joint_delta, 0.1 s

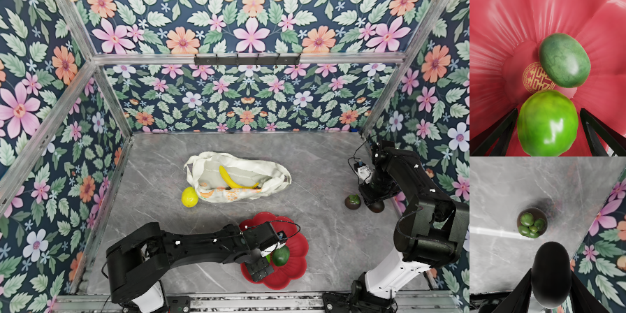R joints -14 99 78 -65 12 -30, 307 -425 112, 0 -23 -97, 26 -94 23, 49. L joints -66 93 52 -28 1 0, 137 -14 43, 14 -33 -93, -92 -39 0, 92. Camera -115 69 882, 63 -1 -78, -2 -100 0

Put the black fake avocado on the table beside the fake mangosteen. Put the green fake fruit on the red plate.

R405541495549484529494 L500500500500499499501
